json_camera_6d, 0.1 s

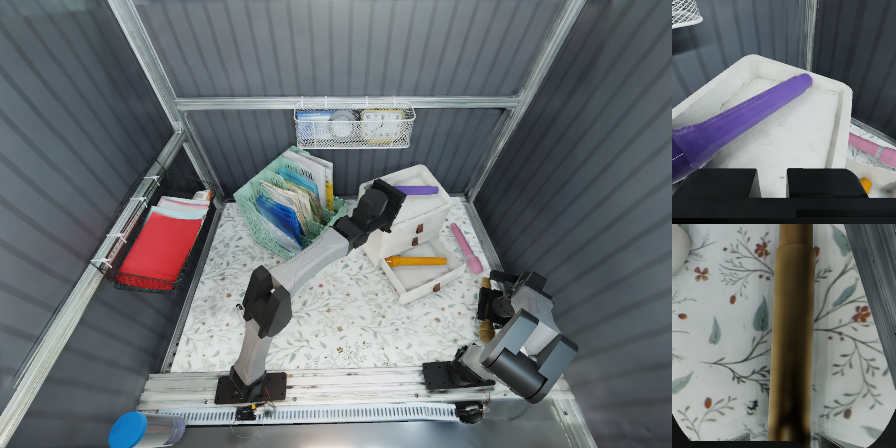R 486 323 843, 6 40 91, 95 26 -18, 58. L 178 -21 834, 65 -33 68, 72 55 -42, 0. Camera 899, -1 -62 -79
{"right": {"position": [0.486, 0.323, 0.843], "rotation": [0.309, -0.877, 0.369, 0.949, 0.260, -0.179], "gripper": 0.058}, "left": {"position": [0.178, -0.021, 0.834], "rotation": [0.238, -0.768, -0.595, 0.718, 0.552, -0.425], "gripper": 0.000}}

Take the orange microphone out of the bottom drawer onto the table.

{"right": {"position": [0.491, 0.278, 0.825], "rotation": [0.355, -0.884, 0.303, 0.929, 0.298, -0.218], "gripper": 0.046}, "left": {"position": [0.175, -0.001, 0.856], "rotation": [0.274, -0.794, -0.543, 0.722, 0.543, -0.429], "gripper": 0.000}}
